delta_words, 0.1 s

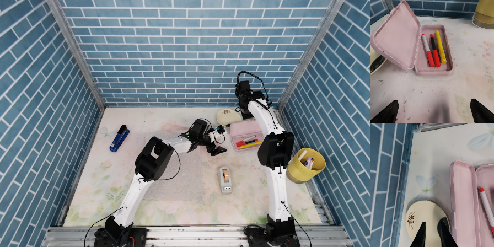R 345 742 696, 40 81 44, 16 41 -90, 18. L 197 839 564, 88 45 17, 19 -2 -98, 93. Camera 887, 0 77 64, 100 0 0

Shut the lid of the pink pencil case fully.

R right 0 close 1 L right 6 down 6 tipaway 0 open 1
